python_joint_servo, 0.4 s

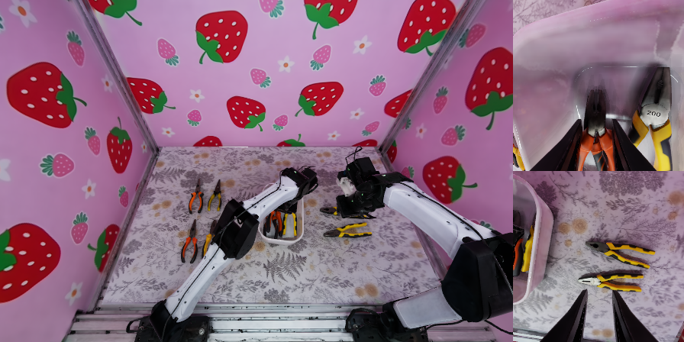R joints 12 90 68 -54 1 2, 328 -240 121, 26 5 -96, 16 -99 0, 37. L joints -46 153 141 -78 -20 -36, 395 -15 28, 23 26 -94, -13 -95 -29, 39. Camera -49 63 797, 64 0 -77, -1 -100 -1
right.servo_j([0.210, 1.573, 1.180, -0.936, 0.014, 0.030])
right.gripper.move(0.037)
left.servo_j([-0.800, 2.662, 2.453, -1.358, -0.355, -0.631])
left.gripper.move(0.039)

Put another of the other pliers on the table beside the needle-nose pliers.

left.servo_j([-0.779, 2.567, 2.301, -1.209, -0.355, -0.605])
left.gripper.move(0.040)
